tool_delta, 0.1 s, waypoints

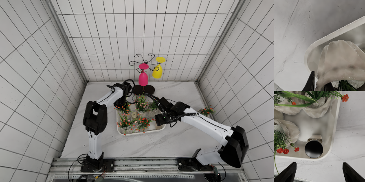R 174 731 357, -6 96 28, 97 -1 25, 78. L -127 784 477, -16 99 3, 92 16 -37, 12. Camera 882, 0 77 64, 100 0 0

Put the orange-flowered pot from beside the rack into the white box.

R500500500500499500501 L503502511499502499488
